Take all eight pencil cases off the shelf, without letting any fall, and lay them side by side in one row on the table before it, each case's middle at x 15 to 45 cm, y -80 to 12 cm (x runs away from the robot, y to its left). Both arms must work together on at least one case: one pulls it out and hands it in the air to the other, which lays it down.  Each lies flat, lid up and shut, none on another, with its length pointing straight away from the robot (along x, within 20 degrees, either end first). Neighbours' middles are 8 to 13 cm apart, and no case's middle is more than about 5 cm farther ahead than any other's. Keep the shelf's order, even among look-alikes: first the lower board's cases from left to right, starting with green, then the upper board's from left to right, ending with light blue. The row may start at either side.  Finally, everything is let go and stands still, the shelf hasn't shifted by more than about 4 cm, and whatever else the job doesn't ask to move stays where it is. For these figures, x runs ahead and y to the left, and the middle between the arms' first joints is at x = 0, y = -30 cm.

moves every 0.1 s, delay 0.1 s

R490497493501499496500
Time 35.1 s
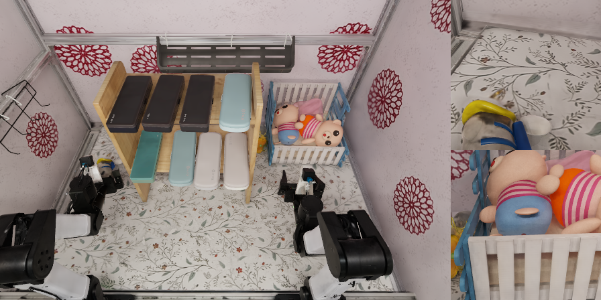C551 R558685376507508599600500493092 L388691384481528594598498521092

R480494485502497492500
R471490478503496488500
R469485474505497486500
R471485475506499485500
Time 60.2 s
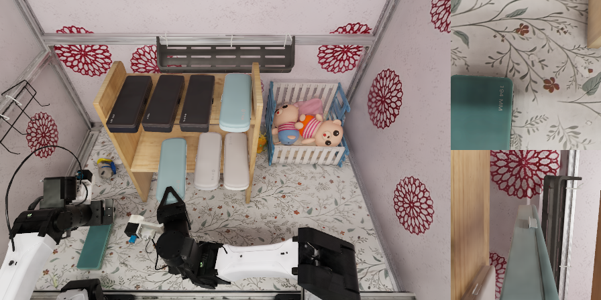C551 R459651336472501596496400500019 L402680340498584555600499507091

R506505457500493502490 L514478495497491501500
R505500469500495504490 L509484496497492501500
R506504472500495505490 L509484496497490501500
R507509473500495506490 L513482496497490501500
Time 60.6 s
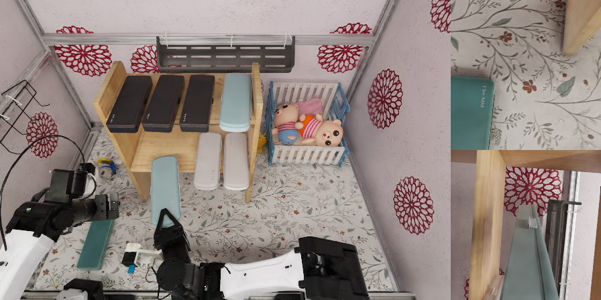C551 R458656325464503593493400500019 L407673340497584555600498510091

R508513471500495506490 L516478497498491502500
R506520473500494506490 L517480499499490502500
R506526481499495507490 L515485498498489502500
R506532487499496505490 L515488499498489502500
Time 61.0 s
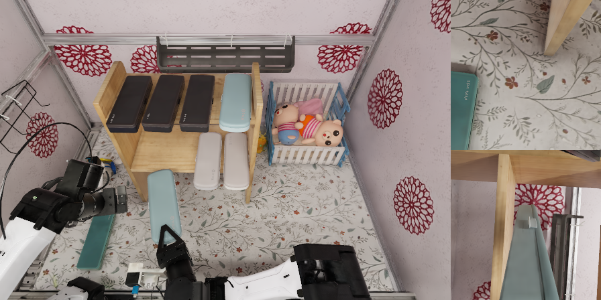C551 R459662316457502590494400500019 L415666340495585553599497513091

R503536492499496505490 L520491501499487503500
R499535495499494506490 L526495504500485503500
R498528497499494507490 L524499504500486503500
R494518501499493507490 L520503505501484503500
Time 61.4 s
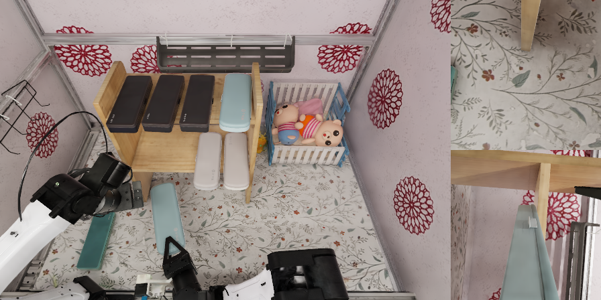C551 R459677315454503589492400500019 L426664341492586550598498519091

R490507504499494508490 L516504505502484503500
R489503506499494508490 L515504506502486503500
R490503507500495506490 L514505506502488503500
R492499503500495505490 L506502504502491503500
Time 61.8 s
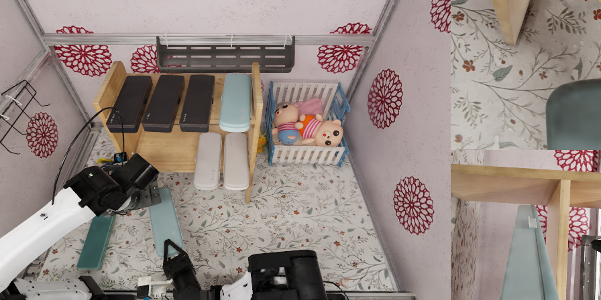C551 R456683316449503586494400500019 L434666342486587548595498530091

R491494503500496505490 L504501504502492503500
R490491503500496504490 L503501503502493503500
R489492504500497504490 L504502503501495504500
R491495504500497503490 L504503503501496504500
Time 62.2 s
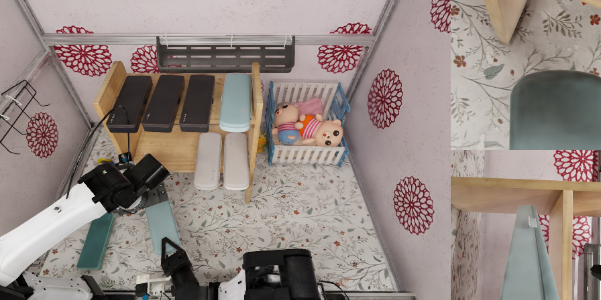C551 R454683318447502585496400501019 L437667343484586548593497536091

R492497504500497502490 L504502503501496504500
R492497504501497502490 L504502503501496504500
R492495504501497502490 L504502503501496504500
R494495502501497502490 L501501502501497505500
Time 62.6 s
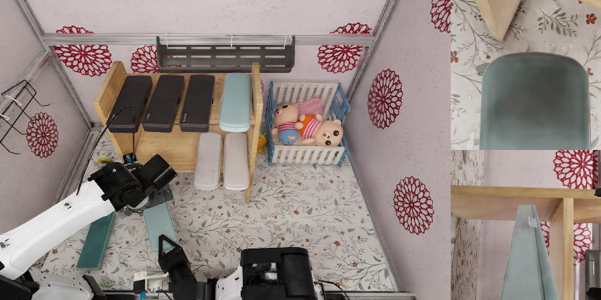C551 R451684320445503583497400501019 L441669344483587547592497539091

R496494500501498502490 L499500502501498505500
R498494499 L497499501502499505500
R498494499 L496499501501499505500
R499494499 L496499500501499505500
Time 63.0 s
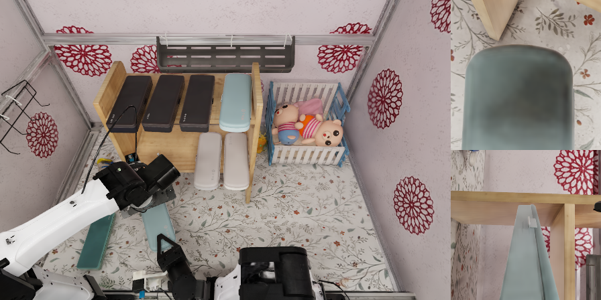C551 R450684320444503583497400501019 L441669344482586547591496540091

R499494499 L496499501501499505500
R499494499 L496500500501500504500
R499495499 L497500500500500503500
R500497499 L498500500
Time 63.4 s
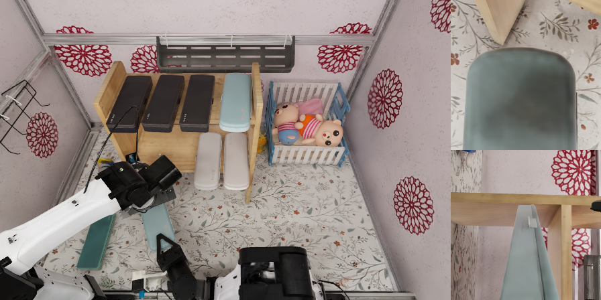C551 R450683320444501583498400500019 L441669345479585548591499541091

R500498499
hold
hold
hold
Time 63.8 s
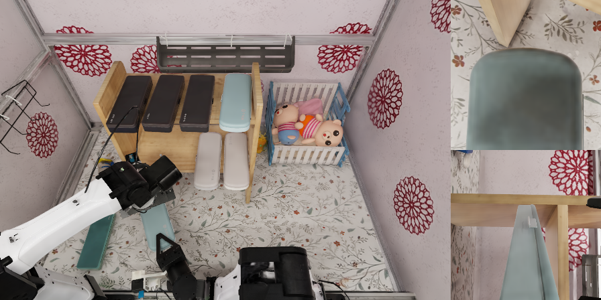C551 R450682320444501583498400500019 L440669345478585548591500541091

L501508500
L501518500
L500525500
L501527500
L502522501
L503517502502500497500
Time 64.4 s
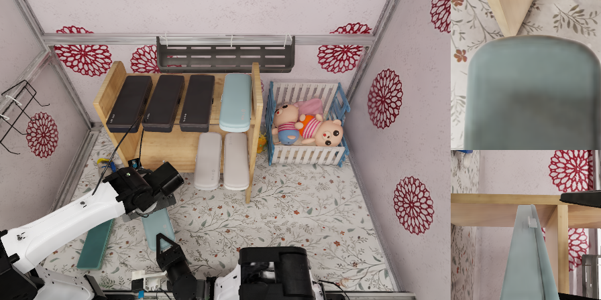C551 R450682320444501583498400500019 L439676344476586546591503541091

L503511502502500497500
L503508501502500497500
L502509501
L500511499
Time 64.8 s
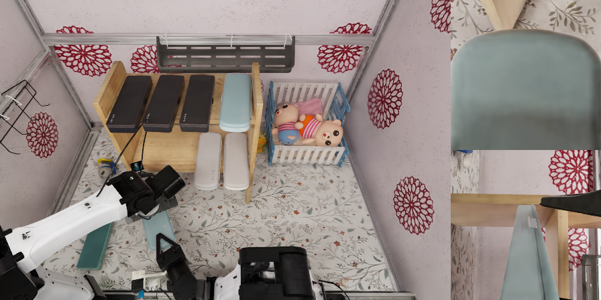C551 R450682320444501583498400500019 L440679345477586547591502541091

L500512499
L500511499
L501509500
L501506500
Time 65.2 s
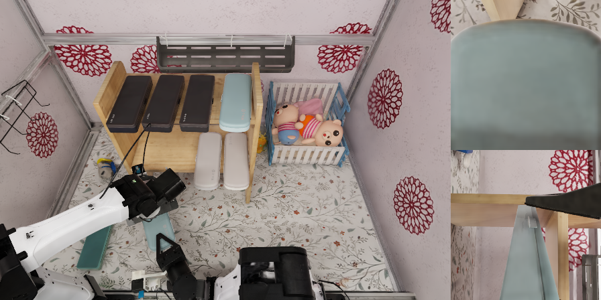C551 R450682320444501583498400500019 L440682344477586546591502541091

L501503500
L500503499
L499503498
L499502498
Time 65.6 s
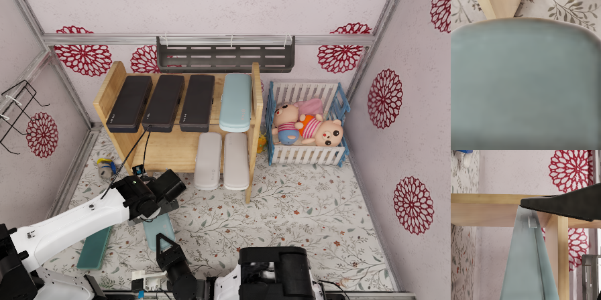C551 R450682320444501583498400500019 L440683345478585547591502541091

hold
hold
hold
hold
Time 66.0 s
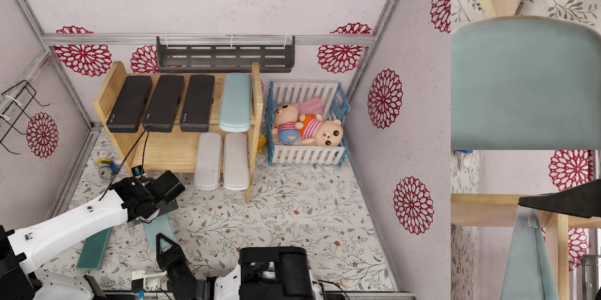C551 R450682320444501583498400500019 L440683344478585548591500541091

L500501499500500500460
L500501499500500500460
L500501500500500500460
L500501500500500500460
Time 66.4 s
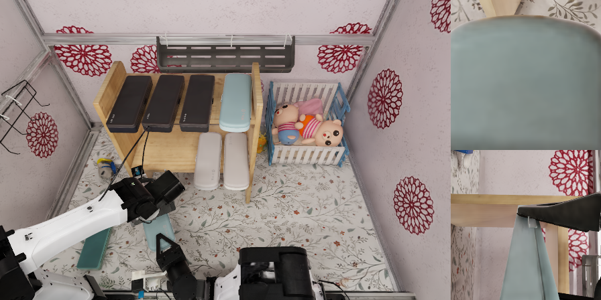C551 R450683320443501582498400500019 L440683344478585548591500541075

L500501500500500500460
hold
R501500501500500500540
R501500501500500500540
R500500500500500500540
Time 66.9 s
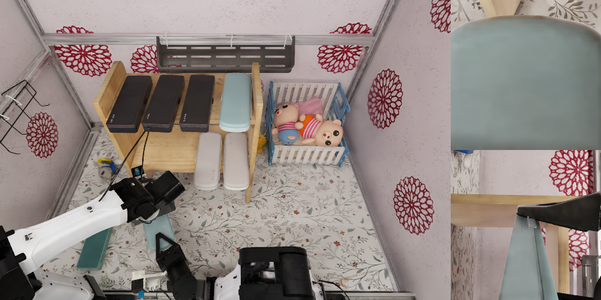C551 R450682320443501582498400500057 L440684344478585547591500541075

R500500500500500500535
R500500500500500500528
R500500500500500500512
hold
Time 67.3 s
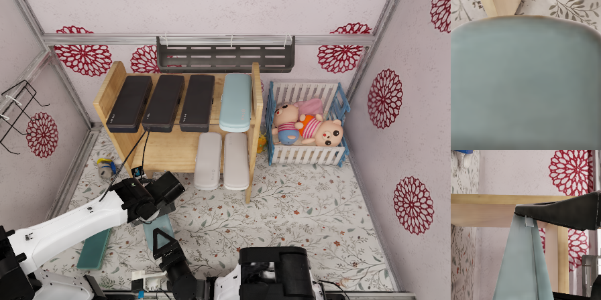C551 R450682320443501582498400500091 L440684344478585547591500541075

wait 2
R506500499 L495499500
R512499498 L490499500500501500490
R519498497 L484499499500502500490
R521495497 L480500498499504501490
R518491499 L482501498499507501490
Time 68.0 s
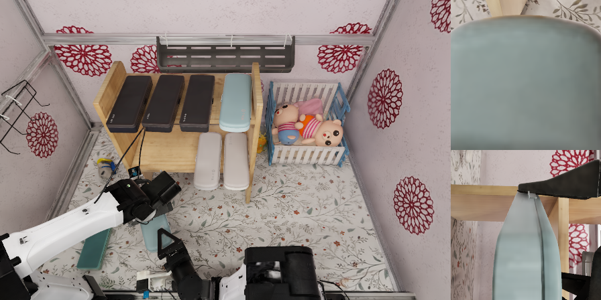C551 R454682320444502583497400500091 L437683344479585548591499541075

R515487500500502501500 L487502498499509501490
R515483504 L492503499499512501490
R519483508500503499500 L495503500499514501490
R526484513499504497500 L495505499499516500490
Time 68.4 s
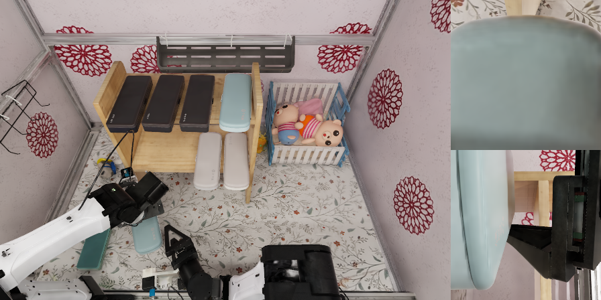C551 R459675320444499583501400500091 L432683343482585550594500535075

R530485517499505496500 L495507498499517500490
R522494513499504495500 L497506499499513500490
R521497514499503495500 L496508499500513500490
R523499515499502493500 L493511499500513500490
